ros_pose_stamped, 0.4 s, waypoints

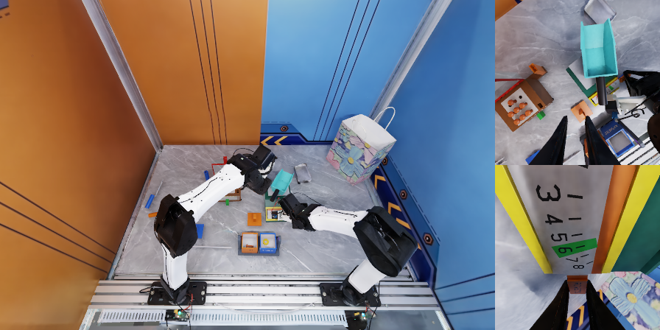R 307 -173 38, 56 -24 -79, 82 2 57, 22. L 345 9 189, 35 -24 -91, -58 -81 -1, 24. Camera -124 54 879, 64 1 -76, 1 -100 0
right_pose: {position: {x: 0.3067, y: -0.1732, z: 0.0375}, orientation: {x: 0.687, y: 0.652, z: 0.129, w: 0.295}}
right_gripper: {position: 0.0216}
left_pose: {position: {x: 0.3453, y: 0.0089, z: 0.1894}, orientation: {x: 0.930, y: -0.300, z: 0.205, w: 0.061}}
left_gripper: {position: 0.0242}

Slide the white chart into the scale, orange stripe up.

right_pose: {position: {x: 0.3066, y: -0.1632, z: 0.0375}, orientation: {x: 0.686, y: 0.647, z: 0.121, w: 0.311}}
right_gripper: {position: 0.0181}
left_pose: {position: {x: 0.3451, y: 0.0091, z: 0.1889}, orientation: {x: 0.931, y: -0.297, z: 0.203, w: 0.064}}
left_gripper: {position: 0.0244}
